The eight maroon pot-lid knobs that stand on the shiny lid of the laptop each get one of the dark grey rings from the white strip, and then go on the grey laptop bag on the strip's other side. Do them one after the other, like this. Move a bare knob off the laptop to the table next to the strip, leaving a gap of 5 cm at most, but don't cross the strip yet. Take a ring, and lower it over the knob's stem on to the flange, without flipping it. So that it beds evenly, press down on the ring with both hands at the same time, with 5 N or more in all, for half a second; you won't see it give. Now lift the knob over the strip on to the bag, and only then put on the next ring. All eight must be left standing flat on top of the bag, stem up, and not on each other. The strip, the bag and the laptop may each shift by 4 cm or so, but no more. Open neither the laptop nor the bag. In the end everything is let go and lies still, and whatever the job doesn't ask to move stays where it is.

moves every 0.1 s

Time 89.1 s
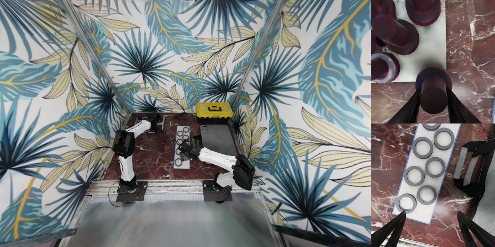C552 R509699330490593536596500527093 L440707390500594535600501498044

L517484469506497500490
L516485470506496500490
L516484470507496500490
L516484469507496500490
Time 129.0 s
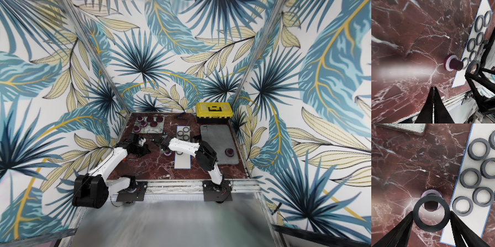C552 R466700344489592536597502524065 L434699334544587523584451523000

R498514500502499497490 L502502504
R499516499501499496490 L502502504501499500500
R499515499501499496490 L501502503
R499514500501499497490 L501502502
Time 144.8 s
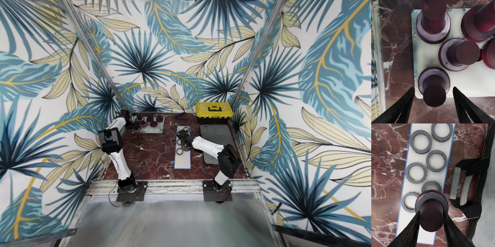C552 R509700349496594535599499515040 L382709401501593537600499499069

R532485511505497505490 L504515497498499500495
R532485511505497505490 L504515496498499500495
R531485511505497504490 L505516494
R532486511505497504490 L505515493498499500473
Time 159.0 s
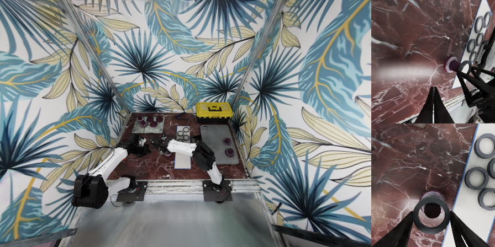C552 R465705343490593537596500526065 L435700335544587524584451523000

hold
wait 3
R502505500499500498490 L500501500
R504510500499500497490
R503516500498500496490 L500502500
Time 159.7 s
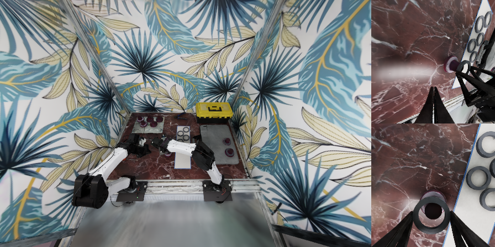C552 R465706343491593536596499527065 L435700334544587523584451523000

R503519500498500496490 L500502501
R500521502500500499490 L501502501
R498521503 L501502501
R498519503501500502490 L501501501
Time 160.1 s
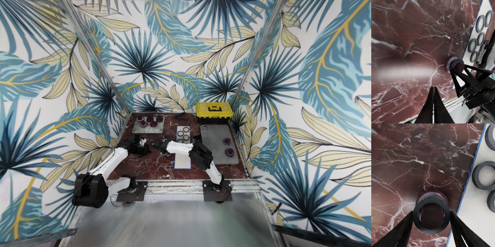C552 R465713342493594535596497527065 L435701335544587523584451523000

R498517503502500503490 L501501501
R500513502501500502504 L501501502
R500510502 L501502501
R501504501500500500514 L500502501
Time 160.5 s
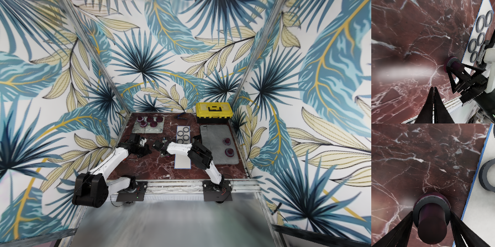C552 R465717343492593536596498526067 L435701335544587523584451523000

R503501500499500499511 L500502501
R501486499500500500512 L501501501
R500470499501500501505 L501501501
R498462499 L501501501
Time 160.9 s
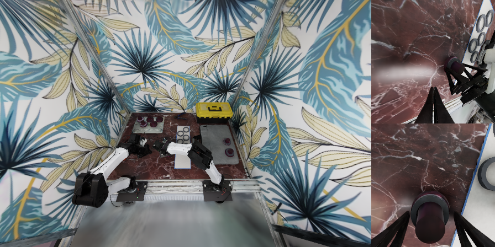C552 R466716342493594535596497526080 L436702335544587523584451522000

R494451500502500505500 L500502501
R493444500502500506500 L500502501
R496451500497499512481 L500502501
R497461500493497517481 L501501502
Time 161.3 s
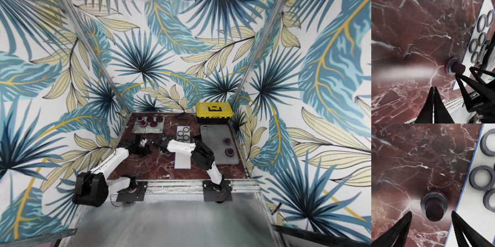C552 R464706342487593534596504527067 L436702335544587523584451523000

R504472500490496520463 L501501502
R510480503490496521473 L500501503
R511485504490495522461 L505502505501498500500
R508486503491494523473 L511503508
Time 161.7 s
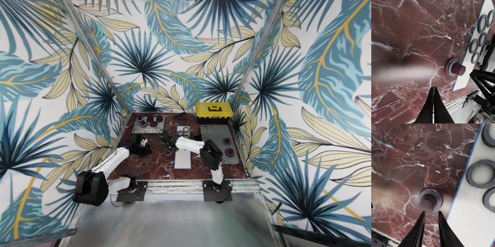C552 R471704344472594522594522524016 L437703335544587523584451523000

R504487504492493524478 L521503512
R502487504493493525491 L528503516503497500500
R499491502494494524500 L533501520504497499500
R497494499494494524500 L536497526506496498500
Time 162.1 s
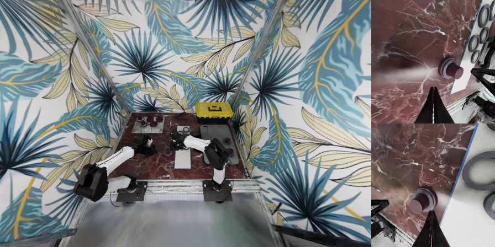C552 R477707345457589511589541521000 L447706337544587521585452521000

R491504496496496516500 L533498525505495498500
R488512495498497508500 L532498525506495498500
R479503500502498506500 L528498522505496498500
R474499502503499505500 L525499520505497498500
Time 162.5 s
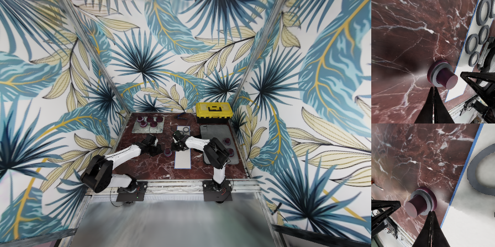C552 R476712345450587508586547520000 L456710340544587521585452522000

R475496500502499504500 L521498518504497498500
R477493502503500504500 L517497516504497498500
R484495503503500503500 L511501511503498498500
R490499501502500502500 L505505507502498499500
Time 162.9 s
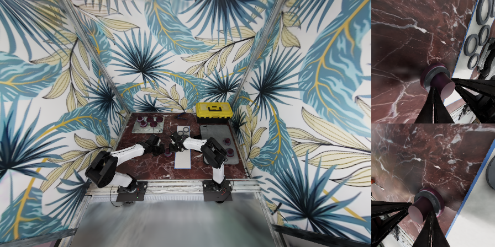C552 R472713344449586507585548521000 L460712341544587522584451522000

R493501500 L502507504
R494504499 L502508503
R495507498 L502508503
R496509497500499501500 L502505505
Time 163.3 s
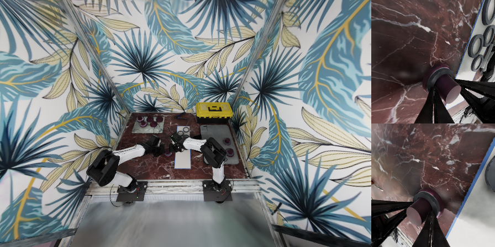C552 R472714344449586508585548520000 L460714341544587523584452523000

R496510497 L503506505
R495509498 L502509504
R495510498 L502510504
R495511498 L502511503501500500500
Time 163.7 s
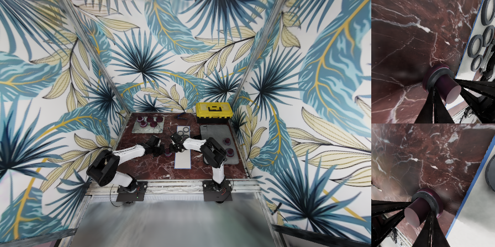C552 R472715344450586508585548520000 L460714341544587523584451523000

R496513499499498502500 L501513502
R496513499 L501513502
R496512499 L501513503
R496513499 L501513503
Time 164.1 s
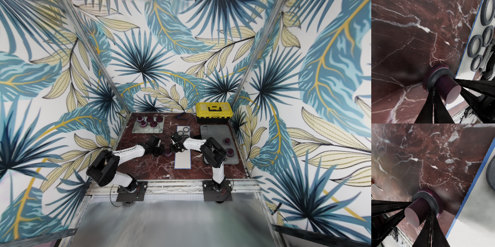C552 R472715344448585507585550520000 L460714341544587523584451523000

R496512499 L501513503
R496512499 L501513503
R496513499 L501513503
R496512499 L501513503
R496512499 L501513502
R496512499 L501513502
R496512499 L501513503
R496512499 L501513502
R496513499 L501513503
R496512499 L501513503
R496513499 L501513503
R496513499 L501513502
R502492503 L498494500500501500500
R508472508502498501500 L494476498500502499500
R511459510502499500500 L489469496
R513448511503500500500 L487463495501502499500
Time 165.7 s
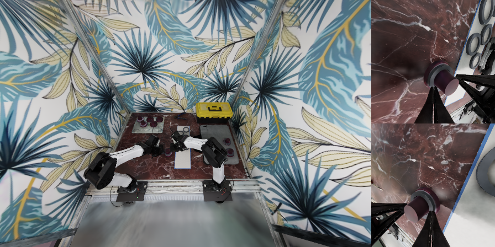C552 R474712345450586506586548519000 L459710340544587523584451523000

R507448509509501496514 L481461497502502498500
R504457505513501489512 L476463495500503499500
R502479502514502483537 L471466500500503499500
R498495497512502479528 L470467504501504499500
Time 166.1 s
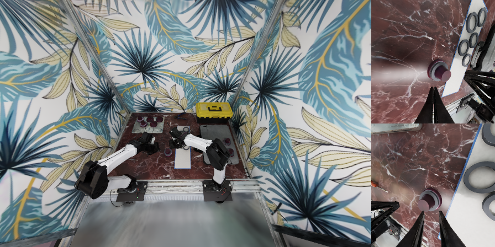C552 R474701347457589516589539523032 L451701341544586525584450523000

R496501498512503479540 L469478510500505499500
R495503500513505479527 L469487514498505499500
R495502501514505480529 L470491520499505500500
R494499501515505481517 L471493524499505500500
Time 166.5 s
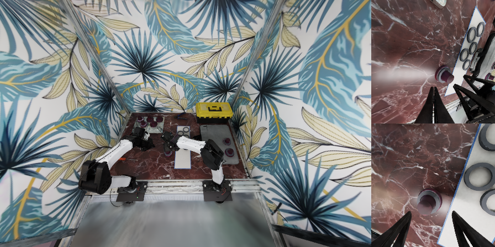C552 R470704345475593526595518526077 L439698347543587523584452525000

R491500503515505482508 L474491529503505504500
R491503503514505483500 L475491533506505508500
R494511501510503488500 L481491538508506511500
R498517499506503493500 L482493542508505512500
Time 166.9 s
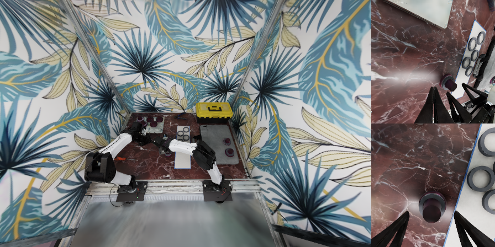C552 R466708344488593535597502526081 L433696358538589525588456520000

R501516501504502497500 L485494546508505512500
R500514501503502498500 L487494547508504512500
R500511501503501499500 L488494546508504512500
R499507501503501499500 L489494545508504512500
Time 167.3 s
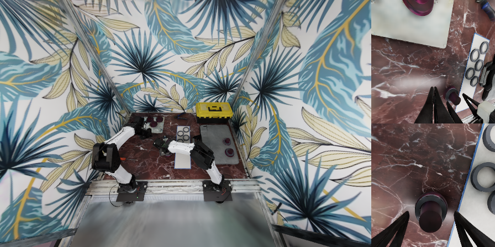C552 R466713344490593536597501525081 L430696371530591529592465515000

R499503499502500499483 L489494544507504513500
R498501498501499499483 L488495543507504513500
R498501498501499499491 L489496541506505513500
R498500498 L489497539505505513500
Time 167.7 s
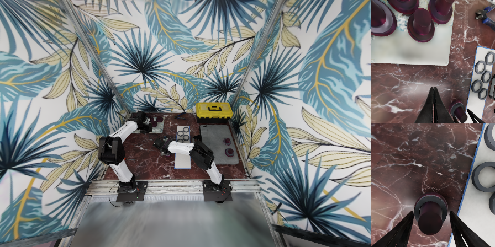C552 R466713344490593536597501525065 L428696385521592534596474510000

R498500498 L489497540505505513500
R498500498 L489497540505504513500
R498500498 L489497540505504513518
L490497540505504513517
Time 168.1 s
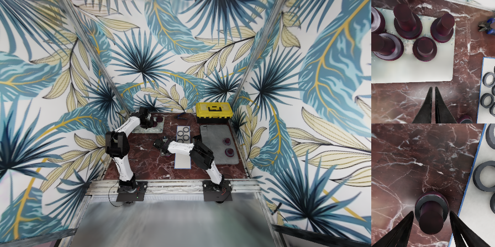C552 R466714343490593536597500525065 L425696399512591539599485505010

L489497540505504513531
R500498502 L489498538505504513519
R501498502 L491498526503504510510
R501499502 L492500522502503509518
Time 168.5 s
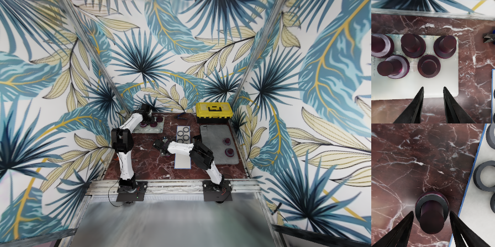C552 R466714343491593536597500526065 L423696410505590543600494502038

L494500520502503508518
L495500521503502507510
L495501518502502506500
L495501513501502505500
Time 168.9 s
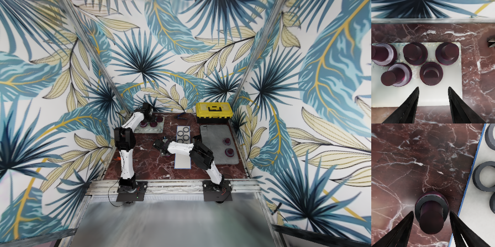C552 R466714343491593536597499526065 L422697415501590544600499500051

L495502510501501504519
L495504507500501502519
L495506506500500501510
L495507507
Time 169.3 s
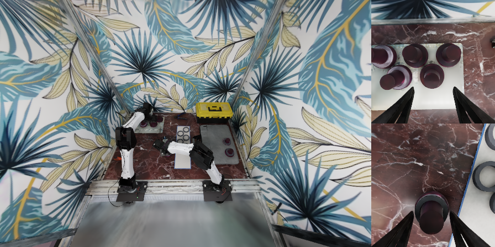C552 R466714343491593536597499526065 L422699416500590544600500499070

L495507508
L496506509
L496503509
L497500508
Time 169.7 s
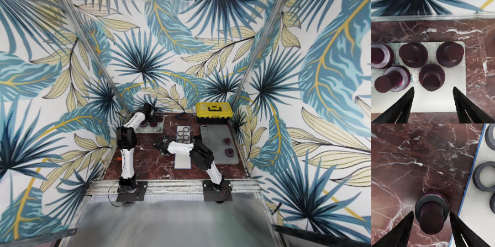C552 R466713343491593536597500526065 L422701417500590543600500499070

L497498507
L497497507
L497497507
L497498507
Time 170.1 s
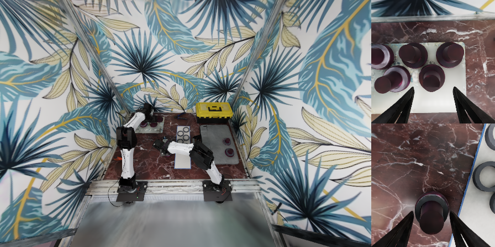C552 R466713343491593536597500526065 L422701417500590543600500499070

L497498506
L497498505
L497499502
L497499502
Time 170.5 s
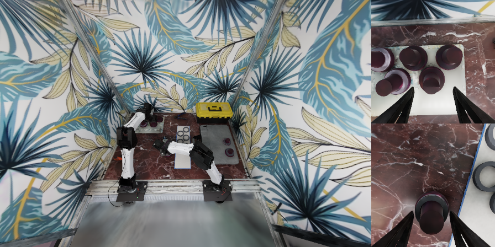C552 R466713343491593536597500526065 L422701418500589545600501498070

L497500500
L498500500
hold
hold
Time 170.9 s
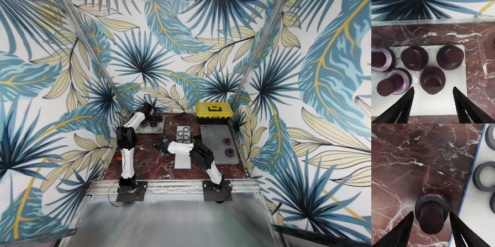C552 R466713343491593536597500526065 L422701418500589545600501499070

hold
R500500500500500500474
R500500499500500500474
R501501499500500500460
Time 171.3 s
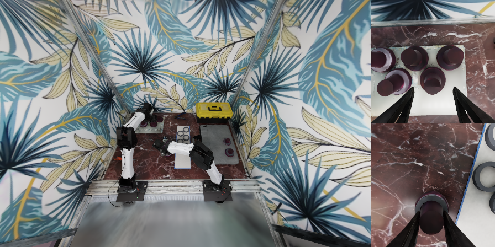C552 R466713343491593537597499526041 L422700419500589545600501499070

R502502499499500499460
R501487499500500500460 L500500500
R501472499500500501460 L500500501
R500464499501500502460 L500499501501500500500
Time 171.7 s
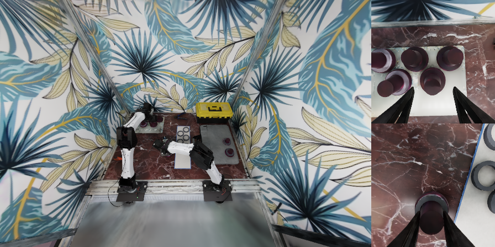C552 R467712343492593536597498526040 L422700419500589545600501499070

R504453503501500503490 L499509499500500500500
R508445507502500504490 L498518497499500500500
R511447508501500504490 L498524495498500500500
R523461511501501503490 L497524495
